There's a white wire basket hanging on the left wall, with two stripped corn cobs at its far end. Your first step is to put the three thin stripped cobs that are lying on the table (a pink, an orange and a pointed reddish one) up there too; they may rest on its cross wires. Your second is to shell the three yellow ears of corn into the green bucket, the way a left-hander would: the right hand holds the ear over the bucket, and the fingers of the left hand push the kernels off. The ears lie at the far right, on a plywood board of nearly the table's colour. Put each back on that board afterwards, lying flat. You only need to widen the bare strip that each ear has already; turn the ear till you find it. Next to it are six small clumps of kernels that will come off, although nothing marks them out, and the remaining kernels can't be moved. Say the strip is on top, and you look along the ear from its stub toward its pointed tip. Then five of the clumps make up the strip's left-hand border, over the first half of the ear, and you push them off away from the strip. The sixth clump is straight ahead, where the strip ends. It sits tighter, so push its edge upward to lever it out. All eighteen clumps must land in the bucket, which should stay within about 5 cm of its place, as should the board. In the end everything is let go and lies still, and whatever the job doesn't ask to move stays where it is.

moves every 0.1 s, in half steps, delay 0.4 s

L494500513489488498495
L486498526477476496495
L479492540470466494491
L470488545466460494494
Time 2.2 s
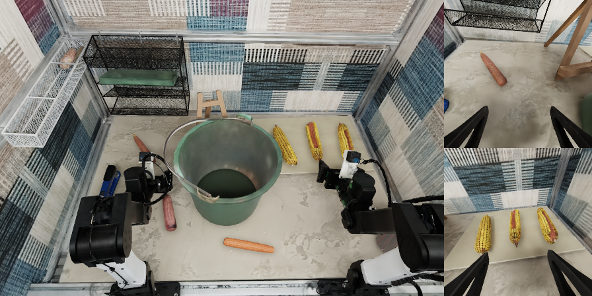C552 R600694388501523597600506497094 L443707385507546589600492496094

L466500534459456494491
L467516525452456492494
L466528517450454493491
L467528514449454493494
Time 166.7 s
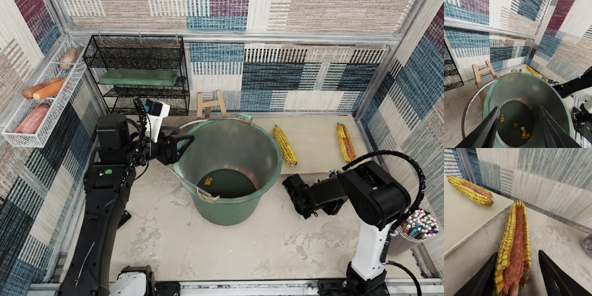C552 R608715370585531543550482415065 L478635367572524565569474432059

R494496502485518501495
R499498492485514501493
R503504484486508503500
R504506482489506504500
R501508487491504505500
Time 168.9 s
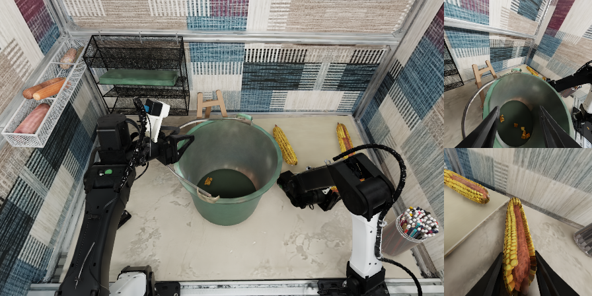C552 R607716371588534532541475412047 L478635367572524565569474432059

hold
R503490501
R503480503500496500490
R507454508500492500490
R510426511503488501490
R513404519504486500490
R514392527509486497490
R514408527510488492490
R512428521507492491490
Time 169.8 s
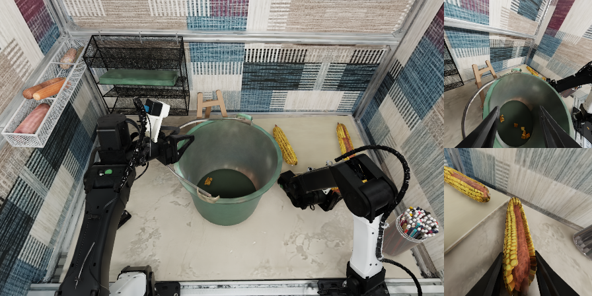C552 R607715371587536533544473414047 L478635367572524565569474432059

R509450514507496489490
R509460512510500492490
R508462510512502493490
R510462509515502494490
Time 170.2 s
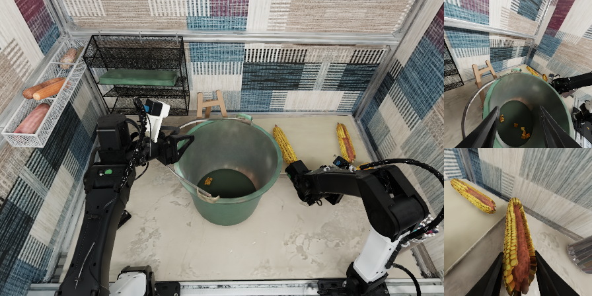C552 R608704373583539540551474418047 L478635367572524565569474432059

R510462509515504494490
R510462509515504494490
R508464510515504494490
R506468511515502494490
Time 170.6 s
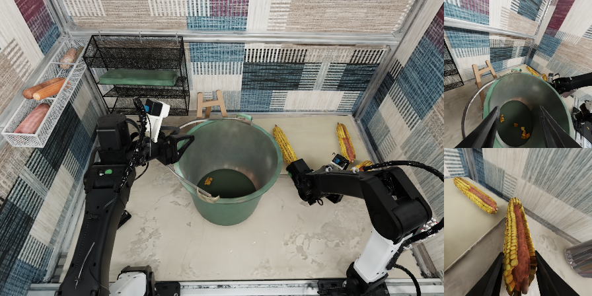C552 R608703373583539540553470420047 L478635367572524565569474432059

R503474509511502494490
R503482508509502495490
R501490504
R501494504
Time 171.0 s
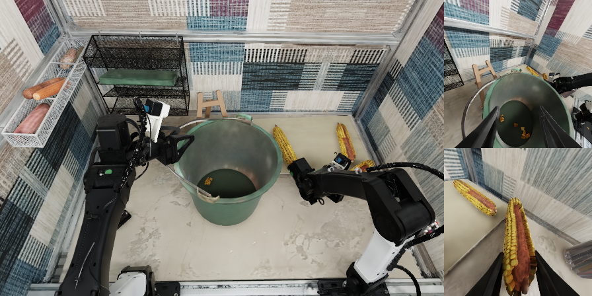C552 R608701373583538541552472420047 L478635367572524565569474432059

hold
hold
hold
hold
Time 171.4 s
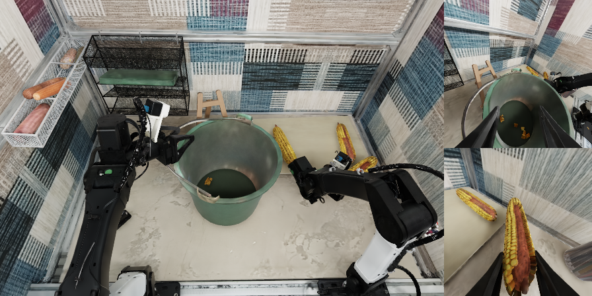C552 R609699374584534542551474418047 L478635367572524565569474432059

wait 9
R497494499496496501490
R497486499494492502490
R493462498488480502490
R490442495484468504490
R478428493479456501490
R464428496473446497490
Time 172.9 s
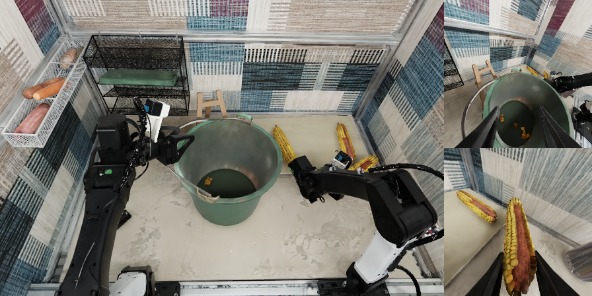C552 R609698374584534542551474418047 L478635367572524565569474432059

R441428503470434488490
R419430506467424480490
R401426509468416471490
R391420511473414467490
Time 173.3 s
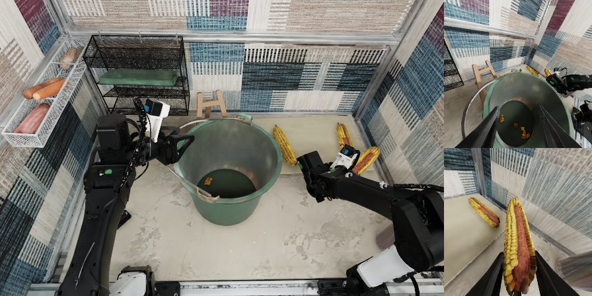C552 R609686373579535551560472425047 L478635367572524565569474432059

R385414511477412462490
R378404511483410459490
R371392514490410457490
R366380511499408458490
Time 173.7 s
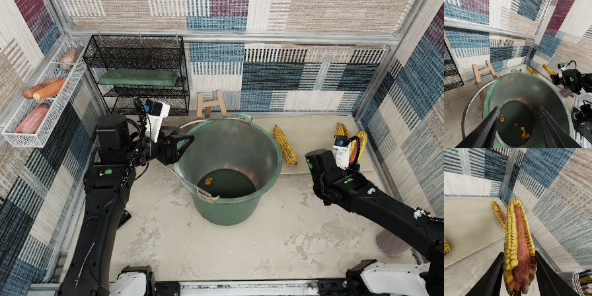C552 R600671372563534569576457452047 L478635367572524565569474432059

R360380509506408457490
R357382506509408456490
R350386504512410453490
R344390500517410453490
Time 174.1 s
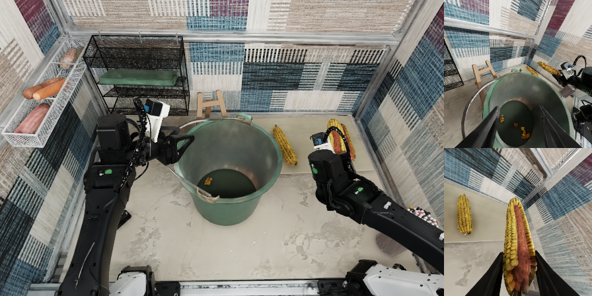C552 R585659371541531586574434489047 L478635367572524565569474432059

R337400498521410452490
R330414497522410451490
R325430494526410450490 L505502507
R323436489529410451490 L509506514
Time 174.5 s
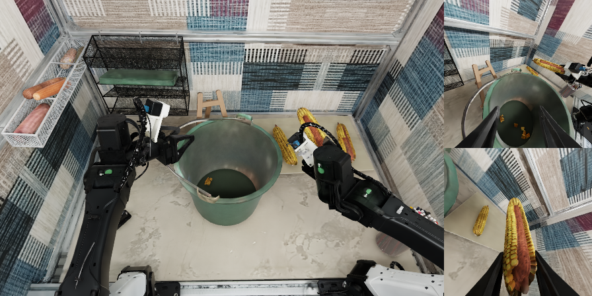C552 R569646371514527595553417516047 L478635367572524565569474432059

R332446485532416458490 L519512529
R340450483533422469490 L529518545
R359452482533430479490 L533522554
R374452483532438488490 L530524559503494501500
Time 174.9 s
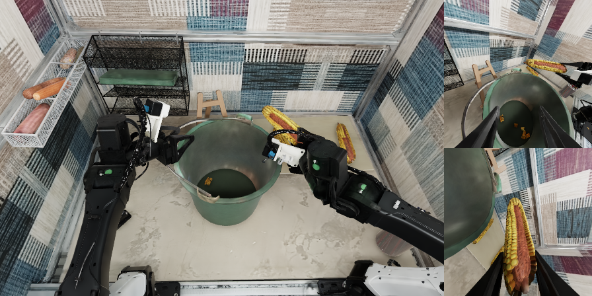C552 R552639371491525596522406527047 L478635367572524565569474432059

R398444483530448500490 L524518553504494500500
R415436483527456509490 L519514546504494500500
R432430483523464517490 L511510536504494500500
R441430484520470520490 L506506528504494500500
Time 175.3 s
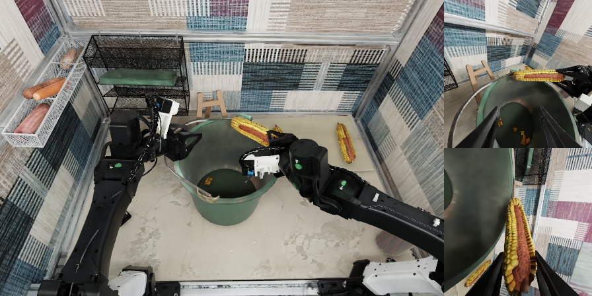C552 R534642370469528591486404524047 L482637372574525563568473431059

R447432483517472523490 L503502518504496500500
R449434485515474524490 L500502513
R451434484515474524490 L500504511
R452434486515476524490 L502506510
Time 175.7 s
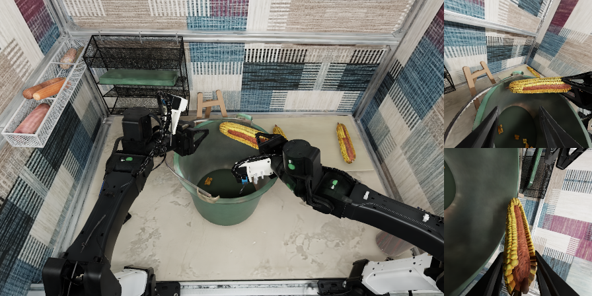C552 R527644370461527588473405517047 L486640378573525564568474432059

R455438487515478522490 L502506510
R462448489512480521490 L501506508
R474462493508486516490 L500506504
R483476495507490512490
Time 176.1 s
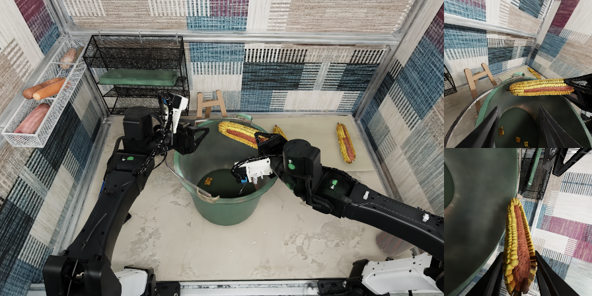C552 R526642370459526587473405515047 L487640379572524565569475432059

R490484497505494507490
R496490500
hold
hold
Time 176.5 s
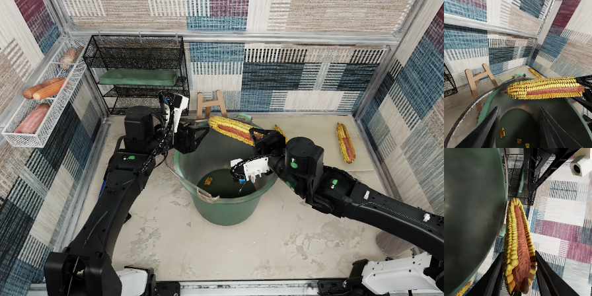C552 R521637369451519585479403510047 L487640380572524565569475433059

R503504501
R503504501
R503504501
R503504501
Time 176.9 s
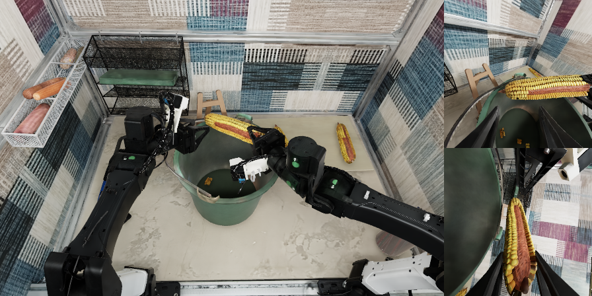C552 R520635368448516584482402507047 L487640380572524565570475433059

R503504501
R503504501
R503504501
R503504501
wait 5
L506504504497500499500
L510506511497502497500
L514508516
L516506520501502497500
L516498520
L514492520508500497500
L511492519508498497500
L511492519508498499500
L511492517508498499500
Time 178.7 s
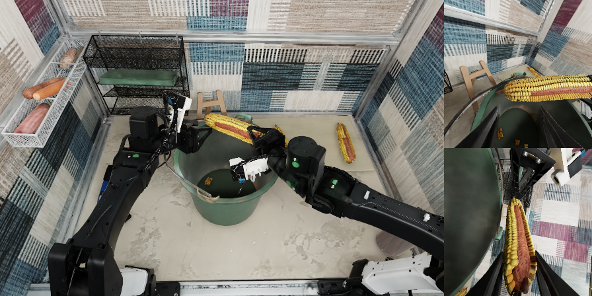C552 R520635368448516584482402507047 L489643382573525563568472432059

L509496518508498499500
L506496517506498500500
L505496513506498500500
L504496511
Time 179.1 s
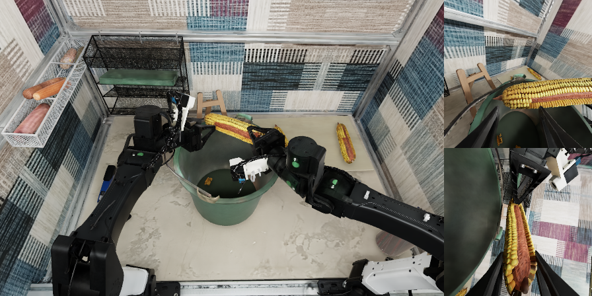C552 R520635368448516584482402507047 L491643384574523564568473432059

L503496509
L500498511502498499490
L495498510502498499490
L495498508502498499477
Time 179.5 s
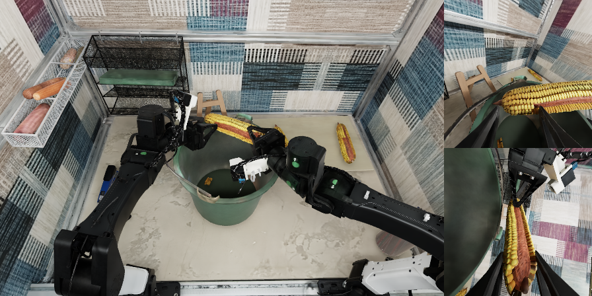C552 R520635368448516584482402507047 L492644386573522564568474431059

L498496507504500499482
L503494501504502499488
L503494501504502499489
L503494501504502499489
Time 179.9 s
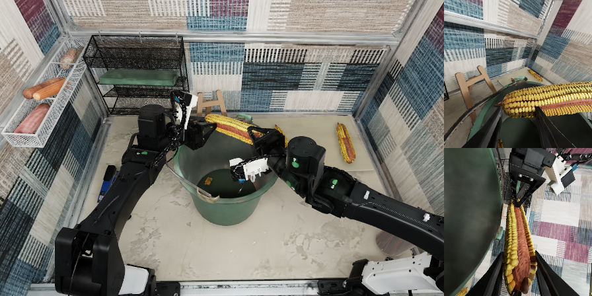C552 R520635368448516584481402508047 L492644387573522565568474432047

L499492498503514497490
L496492495504524492490
L490490489504538488490
R500496500 L486484484506546487490
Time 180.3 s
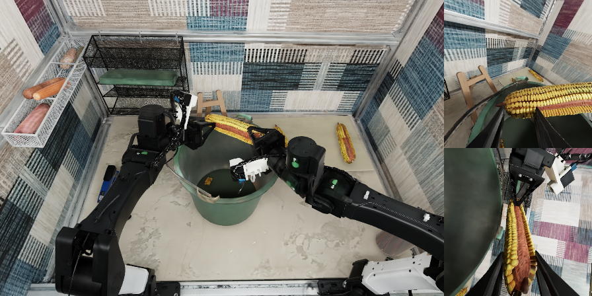C552 R520635368448517584481402508047 L492644387573522565569474432044

R501492502 L482478481508548486490
R508488505501506504490 L483472477510548486490
R514484510502508506490 L483470477510544488490
R518484513502510506490 L483470477513542489490
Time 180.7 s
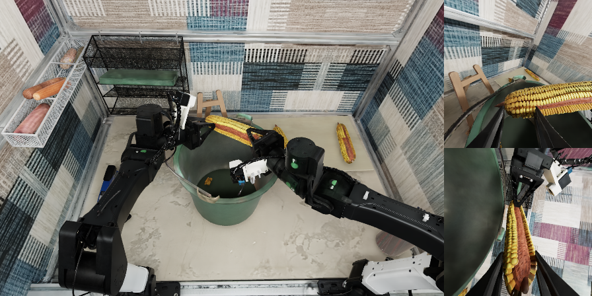C552 R519637367447518583480402508048 L492646387579520558561470427044

R520484514503512503490 L489470481514530493490
R520484514503512503490 L491472482515522494490
R520484514503512503490 L492472484515516499490
R520484514503512503490 L494472485515514499490
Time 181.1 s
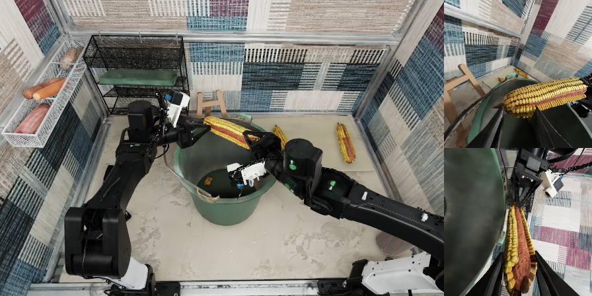C552 R517637366444519581479403508047 L490646386589514542545465418044

R520486514503512503490 L494472485515512499490
R518486513503512503490 L494472485515512499490
R518486513501512504490 L495474487513510500490
R519488512501512504490 L495474487513510500490
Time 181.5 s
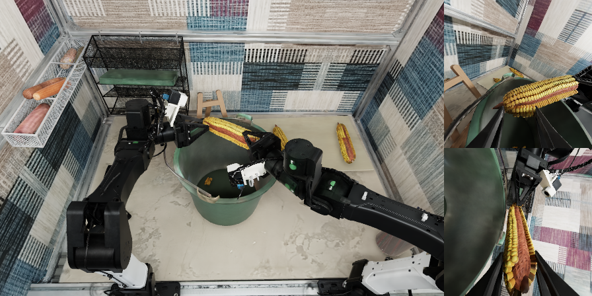C552 R517637366443519580479402508047 L489646386592512537539463415044

R519488512501512504490 L497476486513508500521
R519488512501512504490 L497476486513506500521
R517488511503510501490 L491476482510498503519
R490490491501494502490 L489478483505486507505
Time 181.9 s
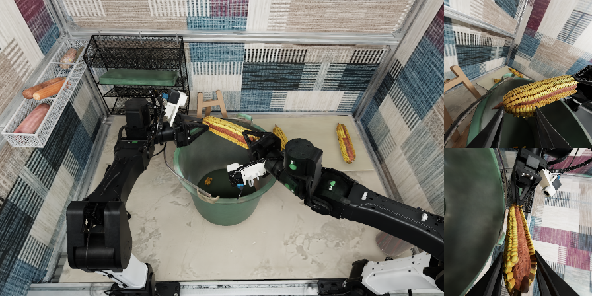C552 R517637366443518580480402508047 L489645386592511536538464415044

R473490478501484502490 L487482481501474508495
R468492476501480502490 L486494486495466510493
R473492480501482502490 L511504483488458515476
R480494486501486502490 L537514480480454520479
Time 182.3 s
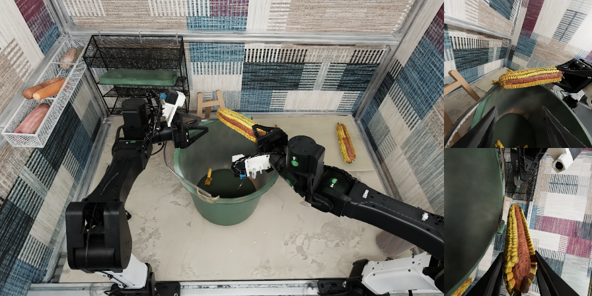C552 R524637371455517588481402510047 L488643384594509534535469412067

R489496493501492502490 L541520483478460517489
R492498496 L540520481477456519479
L532522488476450522480
L523524494476452522490
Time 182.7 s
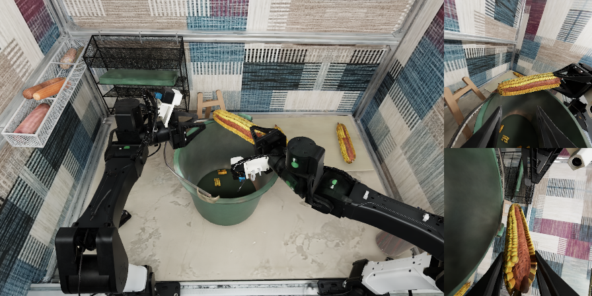C552 R522636369451517586481402509047 L488636379589511545546477414046

L520512490480454520479
L507506495483454517479
L503506497485456516494
L500506496486462514500
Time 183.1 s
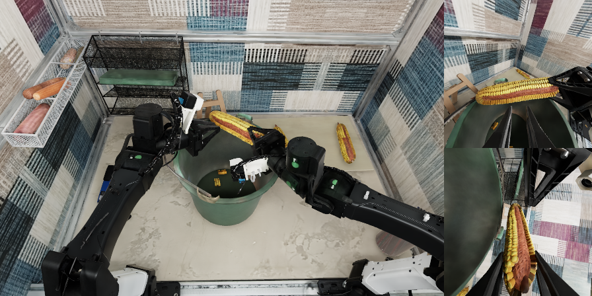C552 R520636368449517584482402508047 L499635372582520553557478421021

L496508500487464511500
L488508502490470508500
L483510506461460474500
L481510507432450442500
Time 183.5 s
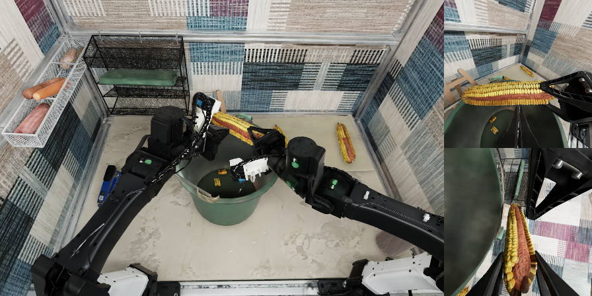C552 R520636368448517584482402508047 L505634369574528561566480428000

L483506506409442414500
L485504506399438399500
L487502505392436393500
L488502502391436389500
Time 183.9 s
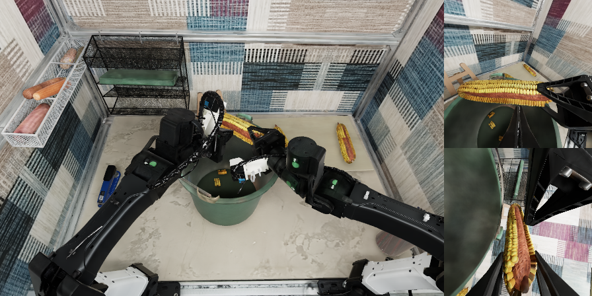C552 R520635368448516584482402508047 L507634368568533565573473437000

L488502502388434388500
L489502504387434386500
L492504507421450414500
L496506512455464442500
